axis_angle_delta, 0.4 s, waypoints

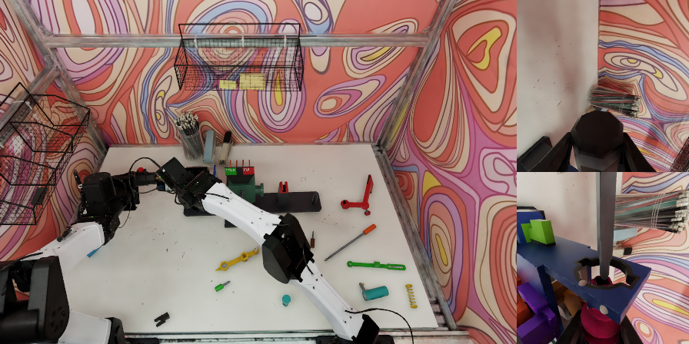R 450 115 162, 80 0 -60, 60 2 80, 31. L 436 329 164, 91 0 -42, 42 2 91, 45. Camera -129 -56 880, 64 0 -77, -1 -100 0

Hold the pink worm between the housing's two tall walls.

right position: 0.0 0.1 0.1; rotation: 0.40 0.45 0.80 0.5; gripper: 1.8
left position: -0.1 -0.8 0.0; rotation: 0.94 -0.04 0.34 1.1; gripper: 3.1
